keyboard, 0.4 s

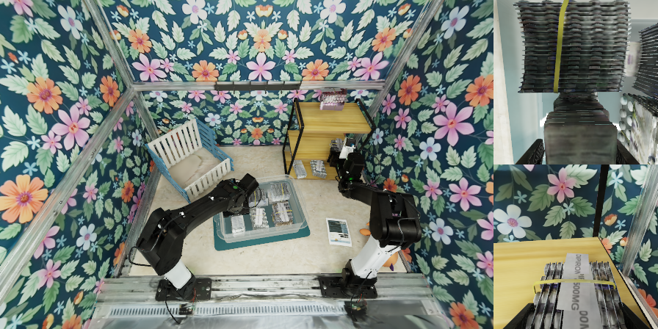R 432 686 647, 15 15 98, 99 0 -15, 68. L -48 782 389, -4 96 26, 99 0 16, 57. Camera 885, 0 77 63, 100 0 0

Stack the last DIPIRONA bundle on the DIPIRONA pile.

R> x18 L> a1 r51 x1
